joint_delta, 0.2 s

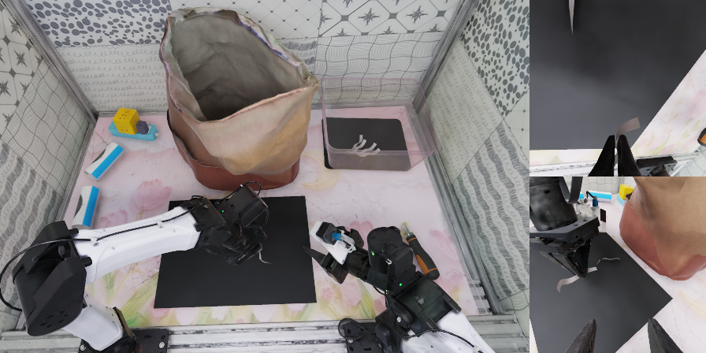R joints 30 23 17 -19 -17 -19, 182 -139 166, 59 69 -41, 79 -58 17, 43. L joints -56 94 64 -38 5 -85, 199 -6 88, 10 -36 -93, 47 -80 36, 2. Camera -88 -40 850, 54 1 -84, -3 -100 -3

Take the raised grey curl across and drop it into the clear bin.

R600546491564476463501 L499482496520512501499
